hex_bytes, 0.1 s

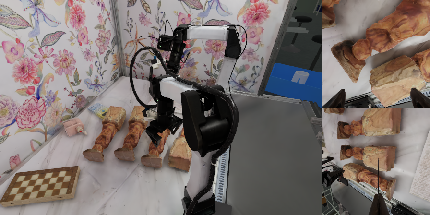R 35 452 837, -25 83 -49, 21 54 81, 2. L 5 542 532, -2 100 -2, 70 3 72, 95. Camera 675, -1 59 80, 100 1 0

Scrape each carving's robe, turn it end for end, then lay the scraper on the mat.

7D776B87B8247DA7D0FFF8077B68118067FD76A000
